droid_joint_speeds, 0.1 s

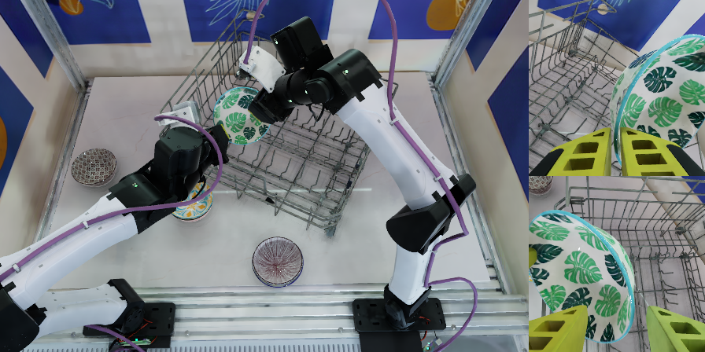R joints 40 105 127 -68 -4 -20, 352 -4 355, 49 49 -72, 82 -54 19, 38. L joints -44 65 54 -10 -24 -40, 315 91 304, 90 -31 -32, -11 -86 50, 4. Camera -179 -4 938, 52 0 -86, -2 -100 -1

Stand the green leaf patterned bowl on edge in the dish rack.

[0.00, 0.02, -0.07, 0.08, -0.01, 0.00, 0.59, 0.00, 0.00, 0.00, 0.00, 0.00, 0.00, 1.00]
